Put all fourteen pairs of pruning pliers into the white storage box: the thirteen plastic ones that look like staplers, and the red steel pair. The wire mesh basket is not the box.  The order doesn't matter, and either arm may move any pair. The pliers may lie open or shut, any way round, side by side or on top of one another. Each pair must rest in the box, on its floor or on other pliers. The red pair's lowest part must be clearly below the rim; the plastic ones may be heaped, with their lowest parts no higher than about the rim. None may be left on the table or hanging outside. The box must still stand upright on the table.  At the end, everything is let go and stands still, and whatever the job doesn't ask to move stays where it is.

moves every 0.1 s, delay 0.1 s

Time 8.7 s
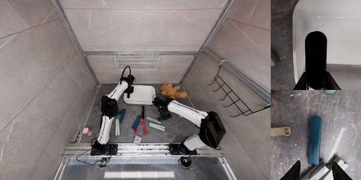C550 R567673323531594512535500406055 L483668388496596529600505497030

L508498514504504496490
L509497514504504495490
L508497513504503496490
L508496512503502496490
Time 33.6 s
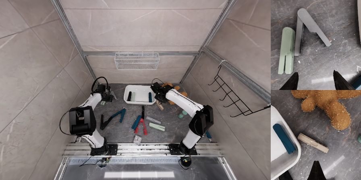C550 R561655359530586540582498442000 L431672368505590543599501487059

R455494542504478503500 L480490497506507499500
R455496542504478504500 L480492497505507499500
R454498541504478504500 L481495497505507498500
R455501540504478504500 L481496498504507498500
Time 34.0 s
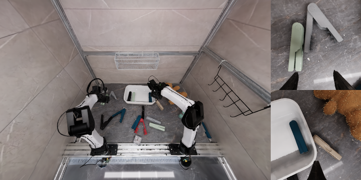C550 R551658370522587544592496461000 L421673367505589545599501485059

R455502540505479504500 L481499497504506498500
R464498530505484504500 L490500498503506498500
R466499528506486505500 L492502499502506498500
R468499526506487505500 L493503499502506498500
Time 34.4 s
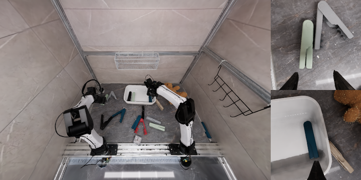C550 R544663377516588545597495475000 L416674366506589546599501484059

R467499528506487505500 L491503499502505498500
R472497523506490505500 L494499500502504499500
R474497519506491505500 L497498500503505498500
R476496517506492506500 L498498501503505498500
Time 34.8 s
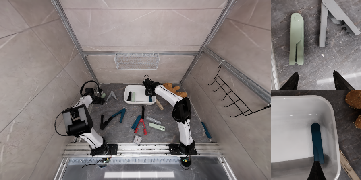C550 R540666381513588545598494483000 L412676365507589546598502482059

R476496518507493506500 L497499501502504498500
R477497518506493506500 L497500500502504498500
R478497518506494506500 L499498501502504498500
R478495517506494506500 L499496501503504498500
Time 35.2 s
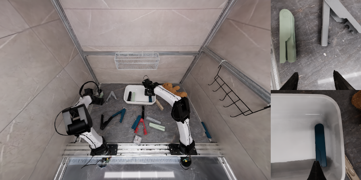C550 R539669383511589545599494487000 L410677364507589545598501482059

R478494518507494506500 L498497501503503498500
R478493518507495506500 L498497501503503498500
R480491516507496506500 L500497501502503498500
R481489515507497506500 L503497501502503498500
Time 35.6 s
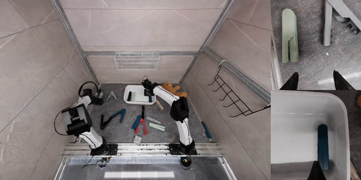C550 R537671384510588546599494490000 L409677364507589546598502482059

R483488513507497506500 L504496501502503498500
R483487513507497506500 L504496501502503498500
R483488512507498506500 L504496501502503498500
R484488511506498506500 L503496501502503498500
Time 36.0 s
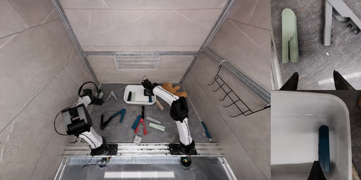C550 R536670385508588547600496491000 L409677365508588546598501480059

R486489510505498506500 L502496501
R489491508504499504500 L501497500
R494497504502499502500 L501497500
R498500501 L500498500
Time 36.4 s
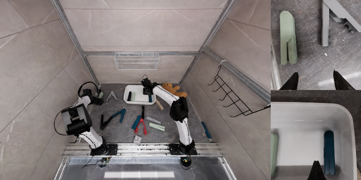C550 R533667387503586551600501492000 L410677365510588547598500478059

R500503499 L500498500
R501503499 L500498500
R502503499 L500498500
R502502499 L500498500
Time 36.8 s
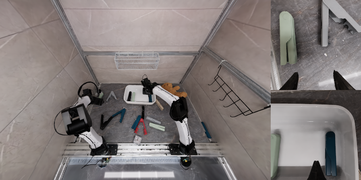C550 R533668387503586551600501493000 L410677365510588547598500478059

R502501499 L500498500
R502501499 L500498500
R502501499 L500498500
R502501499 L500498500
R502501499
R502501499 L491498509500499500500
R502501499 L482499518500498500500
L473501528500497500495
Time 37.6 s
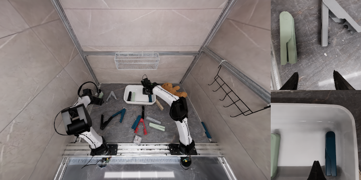C550 R533668387503586551600500493000 L407674368509587549598501479058

L469510530498497500495
L473519528497497499500
L476522528496497498500
L481529527497497498500
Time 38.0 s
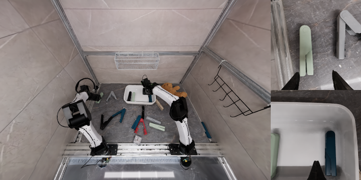C550 R533668387504586551600500493000 L398677379507587549598502482055

L485534528497497499500
L493540523497497499500
L497542522498498499500
L499535518
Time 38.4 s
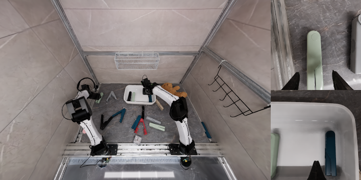C550 R533668387504586551600500493000 L395685384508588547599499484055

L500527517
L501516514501499502460
L500510513502499502460
L499508510501499502464
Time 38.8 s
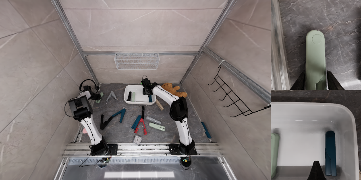C550 R533668387504586551600500493000 L395690387509588547599498485029

L499509507500499502472
L499510507500500502472
L500510507500500502472
R506492493500502500514 L500499506
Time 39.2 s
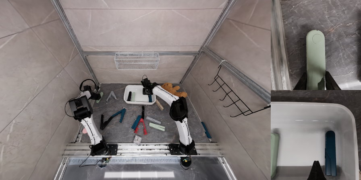C550 R533668387504586551600500493000 L395690388508588548599500485029

R512485487499504500507 L501489503
R521481478499507501506 L508481500
R526473473501509502500 L515474498
R530473469502511502506 L526472496
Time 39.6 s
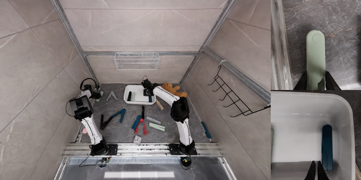C550 R538668379507589546599498490008 L397689390507588547599500485029

R533476471503512502505 L532466496
R534483472503513502507 L533460497
R535489473502513502505 L533462495502498500490
R533489475503513502507 L533468492501497500490
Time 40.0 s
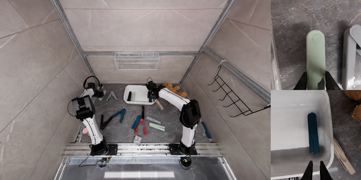C550 R547665368510590543598498481016 L407682391508588548599501483029

R532489476503513502505 L533474490499496500490
R531488476504514502507 L533475491499496500490
R532489475504514502505 L532474492500496500490
R532490474503514502507 L532473491500496500490
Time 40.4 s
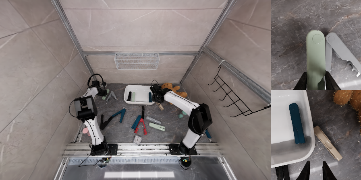C550 R558665357515590541595498470026 L420677391507588547599500484029

R533491473503514502505 L531473490500496500490
R533492472502515501507 L531473491500497500490
R534494470501515501505 L531475490500497500490
R534495470501515501507 L531475490500496500490
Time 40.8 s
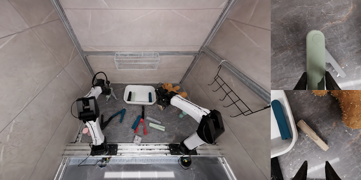C550 R566664349517591539592500460034 L430673392507588547599500485029

R535496469500515500500 L531474490500496501490
R535496468500514500507 L530473491500496501490
R535496468500514500505 L530471492500496501490
R536497467499514500505 L529469494501496501490
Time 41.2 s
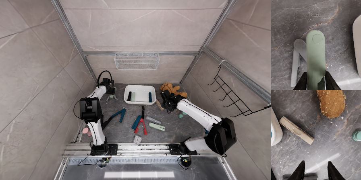C550 R577664337521591535585501447043 L443670390507589545599499486029

R535497467499514500500 L528466496503496501490
R534498466499514500500 L528467495503496501490
R533499465498514501500 L528467495503496501490
R533500465498513501500 L529468495503496500490
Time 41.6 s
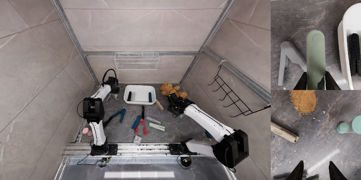C550 R587663328524592532578501438045 L453667390506589545599500486029

R533501465498513501500 L529469496503495500490
R532503465497512502500 L529474495502495501490
R532504466497512502500 L529478495501495501490
R532506467497511502500 L529484495500496501490
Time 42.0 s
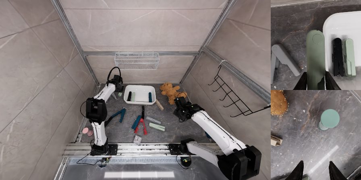C550 R598664318527592527568502427045 L466660391506588548599500487029

R531508468497510502500 L528491495499496501490
R531509470497508502500 L528500496498495502490
R530509472497507503500 L528506495497495502490
R530511474497506503500 L528508495497495502490
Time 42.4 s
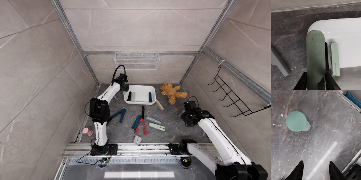C550 R611667306529593521555501416045 L479658390507587548599499488029

R530512476497505503500 L527506496498496502490
R530513480498504503500 L527506498499496502490
R531513484500503502500 L527507498499496502490
R532514488501502502500 L526509498499496503490
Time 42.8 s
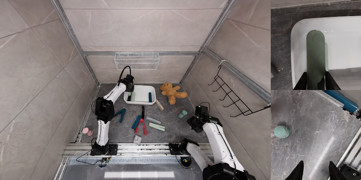C550 R620671298529595513545499411045 L490660390506587548599499489029

R533514490502502501500 L526511497499495503490
R532513494502501501500 L523512498499495503490
R529512498502499501500 L518511498499496503490
R525510501503498500500 L513509498499496503490
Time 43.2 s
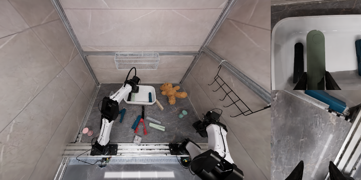C550 R631677291526596509537499407045 L502665390506588548600499490029

R517505504503497499500 L504505499500496503490
R515504504503498499500 L502503499500496503490
R514504504503499499500 L501503499500497503490
R514505502 L503503499500498502490
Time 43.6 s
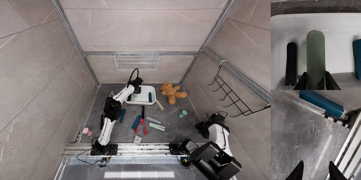C550 R635679291526596510537500407045 L505666390505588548600499492029

R512505502502500499500 L502504498499498503490
R511504503 L502504499500498503490
R511503502502500499500 L502503499500498503490
R511503502502501500500 L501503498500498503490
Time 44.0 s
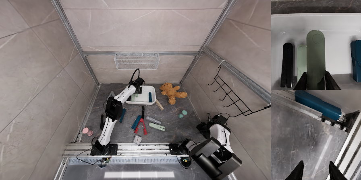C550 R638680290526596510536499407045 L507668390505588548600499492029

R510503502 L501502499500498503490
R508502503 L499502499500498503490
R506500504 L496501499499498503490
R504499504 L494501499499498503490
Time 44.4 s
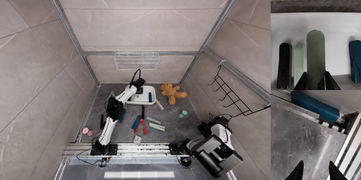C550 R640681289526596509535500406045 L509668390505588548600499492029

R503499504 L493500499499499503490
R503499504 L493501498499499503490
R503499503 L493501498499499503490
R502499503 L494500499500499503490
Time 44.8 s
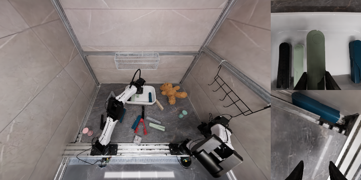C550 R640681290526596510535500406045 L508668390504588548600500493029

R502499502 L495500500
R501499502 L497499500
L498500500
hold
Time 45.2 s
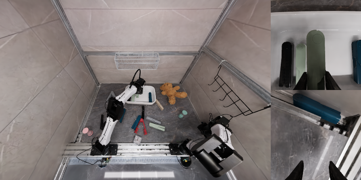C550 R640681290526596511535501406045 L507668390502588548600502494029

hold
hold
L500512498
L500524496
L501535496500499499490
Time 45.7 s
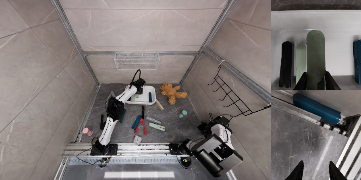C550 R640681290526596511535501406045 L506676388499590544600504494029

L504531499503498498490
L508523506506498496490
L509523508507498495490
L509518508506499496490
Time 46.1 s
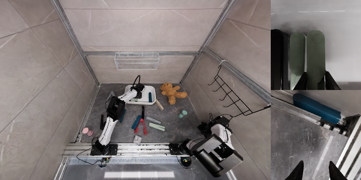C550 R640681290526596511535501406045 L505686386498590544600504495029

L509516507505500496490
L508509507504500497514
L507507505503500498511
L506506502502500499510
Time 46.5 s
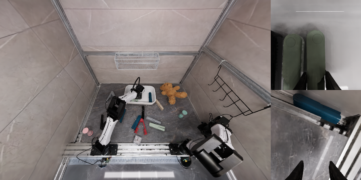C550 R640681290526596511535501406045 L506688388500588548600502495040

L505507500
L504508499
L504508498
R503501507497495500491 L503497495
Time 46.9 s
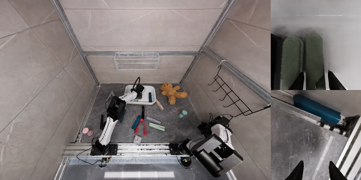C550 R640681290526596511535501406045 L507688388501587549600502495040

R505503515494489501491 L501484493
R508503521492483501486 L500470489
R509503522490480499490 L500457485
R510502520490479498486 L502446479
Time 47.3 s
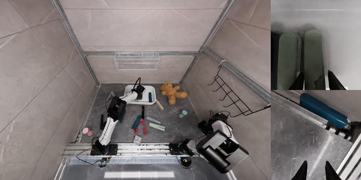C550 R642682296522597509547497412027 L507689386499589546600504495040

R509502519489478497491 L504436476502500498500
R510503518489478497488 L505436472503500497500
R509503518488478496492 L504443467
R510503517488478496491 L502454462501500499505
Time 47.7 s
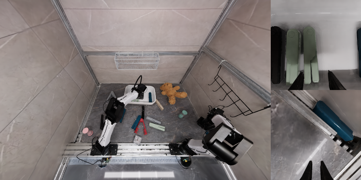C550 R645683304522598503567487427009 L511673377502588548600502494041

R510503516488477495495 L502461460500500500505
R511503515488477495493 L502464459500500500505
R511504515488477494500 L502465459
R512504515488477494500 L502471458501500500500
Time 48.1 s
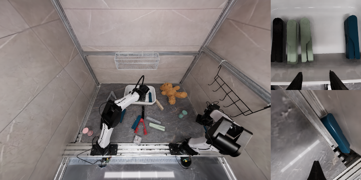C550 R648684309525597499579479442000 L514668367502588547600502492046

R513504515488477493500 L502476456
R515504515489477493500 L502484457501500499500
R516504516489477492500 L502490458
R518505516489477491500 L502496461
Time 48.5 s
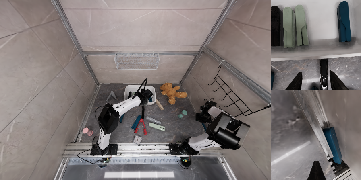C550 R652685315530595496588470463000 L516667352501589546599504489046

R519505516490477491500 L505499465503499497500
R520506515491478491500 L506501471504499496500
R519506514492480491500 L506499478504498496500
R517506513493483491500 L505496484504498495500
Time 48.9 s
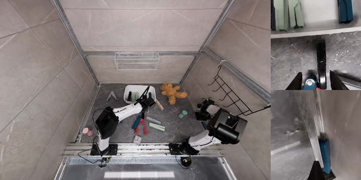C550 R658688320539592496591461486000 L518674339500590544599506488046

R512504509495488493500 L503489493505498495500
R510505507496492495500 L502489494504498495500
R509506505497494497500 L502488495504498495500
R509508504497496498500 L502489494504499496500
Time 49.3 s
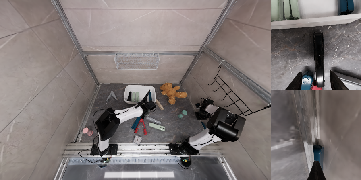C550 R661689322543590497590457494000 L519676337501589545599505489046

R508508502498497498500 L502489494504499496500
R508507502498498498500 L501489495503499496500
R507507502498498498500 L501488496503499496500
R507508501 L501488496503499497500
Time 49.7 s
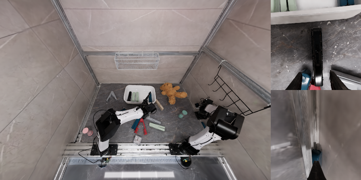C550 R663691324544590498590456497000 L519679334501589545599504489046

R507508500 L501488496503499497500
R506505498 L501486497503499497500
R505503498 L499486499503499497500
R504502497 L498485501503499497500
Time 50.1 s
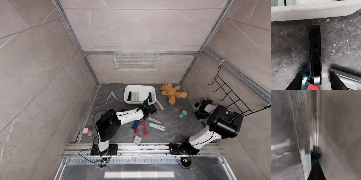C550 R664692325544590498590456498000 L520680333502589546599504489046

R503502497 L498484501503499497500
R502502497 L499484501503500497500
R502503496 L499483501503500497500
R502502496 L499485501502500498500
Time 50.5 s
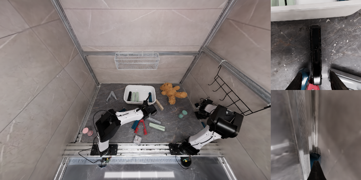C550 R664692325544590497590456498000 L520677333503588548599502489046

R501502497 L499491501
R500501498 L499498500
hold
hold
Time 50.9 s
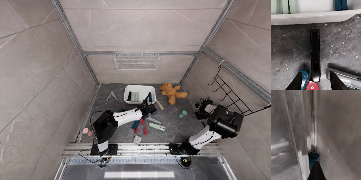C550 R665692324545589497589455498000 L520676333504587548599501489046

hold
hold
hold
hold
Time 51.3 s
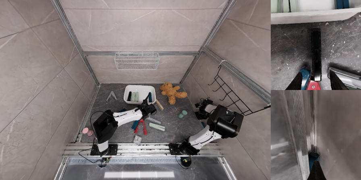C550 R665692324545589497589455498000 L519676333503588548599502489046

hold
hold
L500502501
L500502500
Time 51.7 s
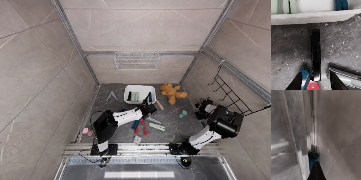C550 R665693324545589497589455498000 L520675333504588548599502489046

L500502500
R501506499 L500502500
R504512498 L500502500
R506516498
R507518497 L500502500
R508516499 L500502500
R509515500
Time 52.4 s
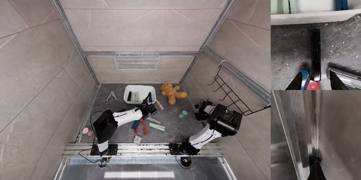C550 R667698323544590495590456498000 L520675333504588548599502489046

R509515500
R508515500
R505511497
R502506495
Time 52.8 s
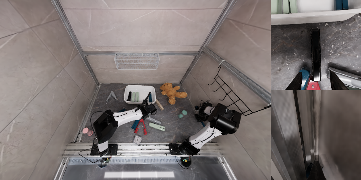C550 R669703321545589494589455498000 L520676333503588548599502489046

R500502492502498501500
R500499492502498501500
R499498490
R497496489
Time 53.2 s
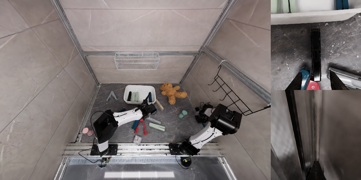C550 R670704319545589495589455498000 L520676333503588548599502489046

R496495489
R496495489
R496495489
R496495489
